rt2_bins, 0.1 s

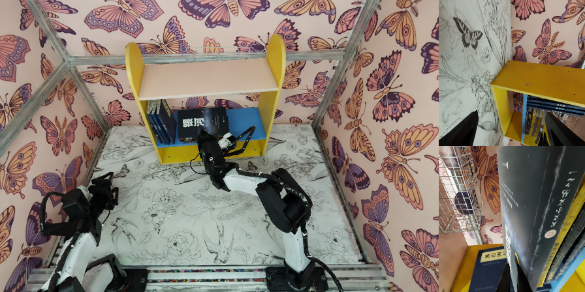R 478 14 230, 97 23 -6, -6 -1 -100, 7. L 303 353 153, 95 -8 -31, 31 -2 95, 76. Camera -130 -55 882, 64 0 -77, -1 -100 -1

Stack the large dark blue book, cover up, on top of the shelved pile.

0 125 128 128 128 128 128 236 128 128 128 128 128 128 50
